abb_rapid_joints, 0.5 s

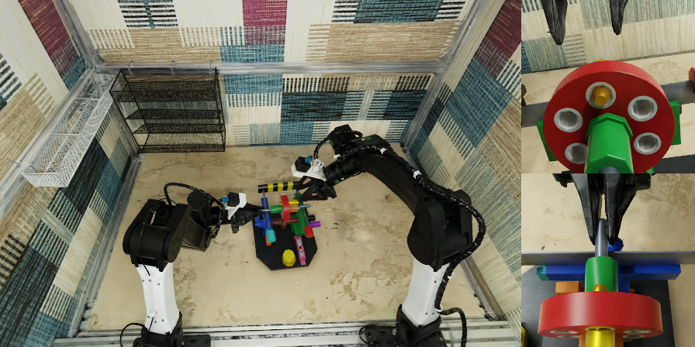R joints 20 108 99 -64 -48 -69, 350 -56 207, -6 77 -64, 100 8 0, 38. L joints -13 114 40 75 72 9, 333 63 144, 8 -100 0, -98 -8 -17, 10. Camera -147 70 872, 65 -2 -76, -4 -100 -1
T_ROB_R: MoveAbsJ [19.6,108.4,98.5,-63.5,-47.9,-68.7], vmax, fine, tool0;
T_ROB_R: g_MoveTo 37.9;
T_ROB_L: MoveAbsJ [-13.0,113.5,39.9,75.2,72.4,9.1], vmax, fine, tool0;
T_ROB_L: g_MoveTo 9.7;

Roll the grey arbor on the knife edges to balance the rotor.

T_ROB_R: MoveAbsJ [17.0,108.4,100.5,-70.6,-48.4,-72.1], vmax, fine, tool0;
T_ROB_R: g_MoveTo 39.2;
T_ROB_L: g_MoveTo 0.0;
